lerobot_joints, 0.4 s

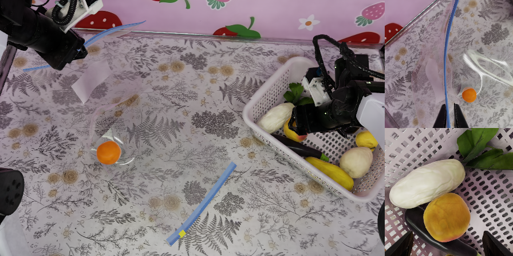R joints 0 109 82 -47 -14 -13, 419 -271 87, 29 22 -93, 26 -96 -14, 77. L joints -4 115 142 -90 16 33, 421 227 313, 40 -30 -87, -66 -75 -5, 8. Camera -17 4 839, 48 0 -88, 5 -100 2
{"right_j1.pos": -0.2, "right_j2.pos": 108.6, "right_j3.pos": 81.7, "right_j4.pos": -46.5, "right_j5.pos": -14.0, "right_j6.pos": -12.6, "right_grip.pos": 83, "left_j1.pos": -4.3, "left_j2.pos": 114.7, "left_j3.pos": 141.6, "left_j4.pos": -90.3, "left_j5.pos": 15.7, "left_j6.pos": 33.4, "left_grip.pos": 9}

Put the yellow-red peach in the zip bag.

{"right_j1.pos": 1.0, "right_j2.pos": 111.1, "right_j3.pos": 78.0, "right_j4.pos": -39.6, "right_j5.pos": -13.4, "right_j6.pos": -10.7, "right_grip.pos": 83, "left_j1.pos": -4.1, "left_j2.pos": 115.0, "left_j3.pos": 142.1, "left_j4.pos": -90.8, "left_j5.pos": 15.5, "left_j6.pos": 33.9, "left_grip.pos": 0}
